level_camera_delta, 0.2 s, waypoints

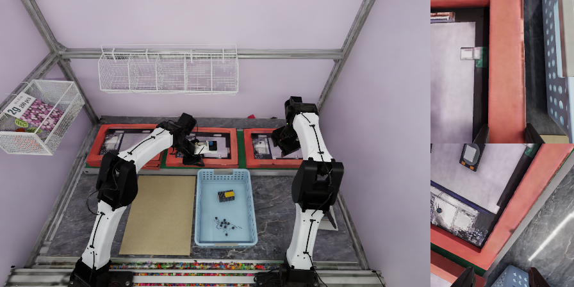R 266 722 552, -5 99 15, 46 15 -88, 45. L -50 795 546, 50 86 4, -1 6 -100, 31. Camera 873, 1 78 63, 100 -1 0

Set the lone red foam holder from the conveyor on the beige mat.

R460520470494444499501 L510370500523471485469
